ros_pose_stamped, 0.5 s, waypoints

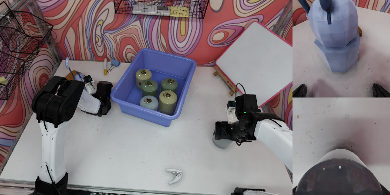R 264 -303 66, 36 0 -93, 0 -100 0, 80. L 480 326 16, 66 64 -39, 67 -74 -9, 84. Camera -123 -3 736, 64 4 -77, 6 -100 0
right_pose: {position: {x: 0.2636, y: -0.3026, z: 0.0655}, orientation: {x: -0.983, y: 0.003, z: -0.182, w: 0.001}}
right_gripper: {position: 0.0799}
left_pose: {position: {x: 0.4801, y: 0.3261, z: 0.0158}, orientation: {x: -0.787, y: -0.278, z: -0.499, w: 0.233}}
left_gripper: {position: 0.0843}

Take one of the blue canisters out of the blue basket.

right_pose: {position: {x: 0.2632, y: -0.3026, z: 0.0654}, orientation: {x: -0.983, y: 0.003, z: -0.181, w: 0.001}}
right_gripper: {position: 0.0676}
left_pose: {position: {x: 0.4862, y: 0.3277, z: 0.0369}, orientation: {x: -0.757, y: -0.300, z: -0.535, w: 0.226}}
left_gripper: {position: 0.0842}
